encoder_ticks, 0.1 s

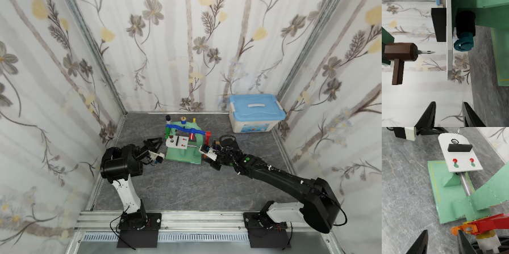R joints 42 76 49 -11 -12 -26, 266 -21 168, 44 66 -61, 90 -39 22, 34. L joints 12 113 31 82 60 90, 393 241 127, 67 -74 -1, -1 1 -100, 32. Camera -126 60 897, 63 0 -78, 0 -100 0
2528,2917,2602,1921,1915,1754,34,2184,3334,2397,2979,2726,3075,32

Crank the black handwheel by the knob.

2410,2831,2528,1970,1750,1669,34,2184,3337,2398,2978,2730,3075,32
